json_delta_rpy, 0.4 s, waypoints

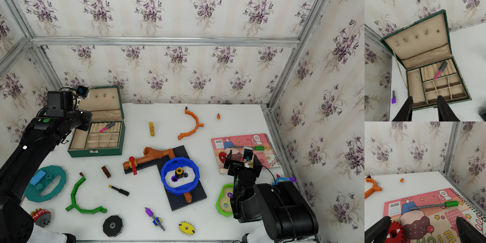R 347 -324 114, 96 -24 -12, -24 -97 2, 89. L 438 305 253, 77 8 -64, -13 -95 -28, 32. Camera -113 -62 867, 65 -1 -76, 0 -100 2

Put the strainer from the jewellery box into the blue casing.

{"left": {"position": {"x": 39.1, "y": -9.4, "z": -14.7}, "rotation": {"roll": 2.0, "pitch": 18.1, "yaw": -11.5}}}
